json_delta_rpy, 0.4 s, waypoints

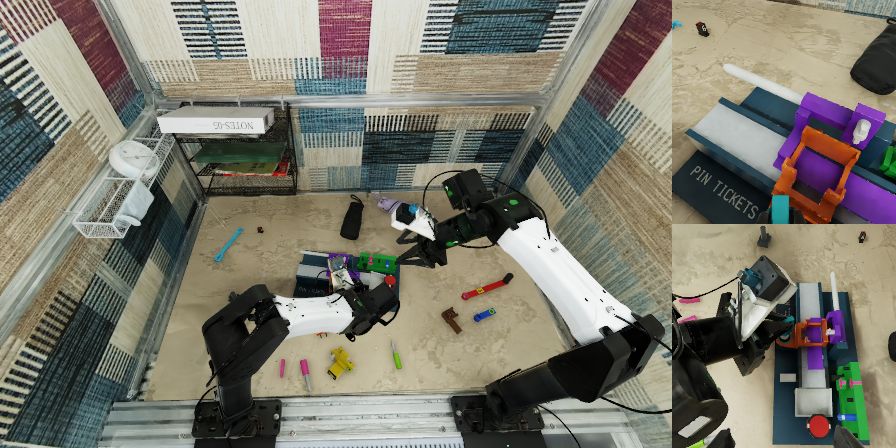R 281 -82 285, 11 72 -68, 98 -17 -2, 52. L 305 69 102, 82 29 -49, 34 -94 1, 8. Camera -109 69 863, 63 0 -78, -2 -100 -1

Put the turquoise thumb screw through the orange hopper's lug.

{"right": {"position": {"x": -0.1, "y": 0.0, "z": 0.1}, "rotation": {"roll": 0.0, "pitch": 0.0, "yaw": -0.1}, "grip": 0.59}, "left": {"position": {"x": 1.2, "y": 0.8, "z": -9.0}, "rotation": {"roll": 0.5, "pitch": 0.3, "yaw": 0.0}, "grip": 0.03}}
